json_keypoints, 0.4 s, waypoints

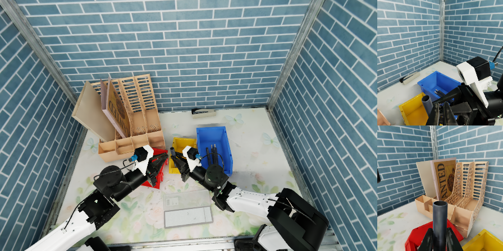R 300 8 236, 65 76 6, 76 -64 -9, 14. L 258 40 314, 63 -77 -5, -77 -64 1, 4. Camera -61 -36 888, 62 -2 -79, -6 -100 -2
{"right": {"points": [221.8, -83.0, 228.8, 287.0, 18.7, 237.9, 312.6, -3.0, 234.8]}, "left": {"points": [181.9, 133.0, 319.3, 248.8, 32.9, 313.8, 267.0, 47.9, 313.5]}}

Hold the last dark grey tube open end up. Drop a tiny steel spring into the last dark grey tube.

{"right": {"points": [200.0, -92.4, 238.6, 261.8, 7.6, 264.6, 277.9, -4.2, 264.1]}, "left": {"points": [180.9, 133.9, 329.6, 249.2, 34.7, 331.1, 265.0, 47.6, 331.2]}}
